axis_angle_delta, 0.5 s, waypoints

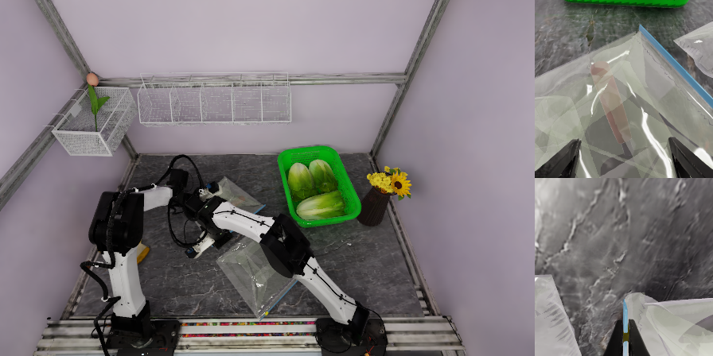R 288 114 34, 11 9 -99, 73 67 14, 7. L 427 129 46, 18 -77 -62, -97 -23 0, 77. Camera -127 -65 894, 63 0 -77, -1 -100 -1

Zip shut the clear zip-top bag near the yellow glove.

right position: -0.7 1.0 0.5; rotation: 0.77 -0.30 0.56 1.4; gripper: 3.1
left position: -0.2 0.3 -1.0; rotation: 0.76 0.53 0.37 2.6; gripper: 7.8
